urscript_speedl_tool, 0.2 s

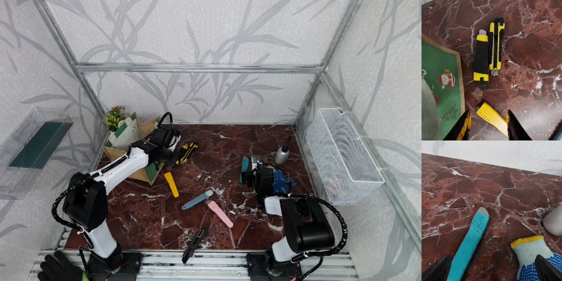R 214 848 501, 1 48 87, 99 -13 6, 95. L -176 784 535, 15 86 49, 92 6 -39, 40. Camera 929, 0 78 63, 100 0 0

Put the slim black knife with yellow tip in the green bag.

speedl(in_tool([0.000, 0.000, 0.000, 0.00, 0.00, 0.00]), a=5) # right
rq_move(0) # right
speedl(in_tool([-0.049, -0.008, 0.111, 0.03, -0.02, 0.01]), a=5) # left
rq_move(149) # left
